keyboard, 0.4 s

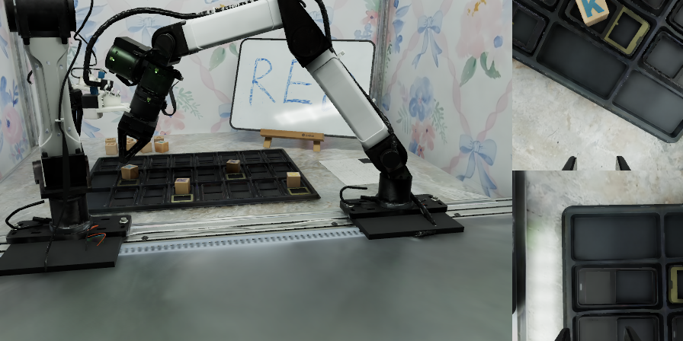R -267 257 860, -45 89 -5, -14 -2 99, 36. L -403 228 940, 15 98 12, 64 0 -77, 27. Camera 373, 0 32 95, 100 0 0

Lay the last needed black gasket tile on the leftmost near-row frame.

R> r1 x1
